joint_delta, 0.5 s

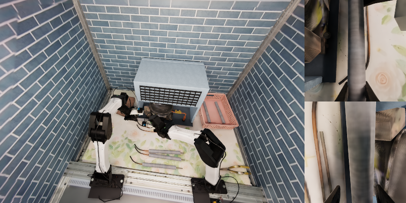R joints 49 111 72 -9 29 -52, 382 8 100, 74 11 -67, 67 -6 74, 51. L joints -6 122 98 -67 36 90, 394 168 102, -7 -58 -81, -100 10 2, 21. Camera -92 29 906, 64 3 -77, 4 -100 0

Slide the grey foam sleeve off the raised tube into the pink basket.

R500501500500499500501 L500507502500501500493
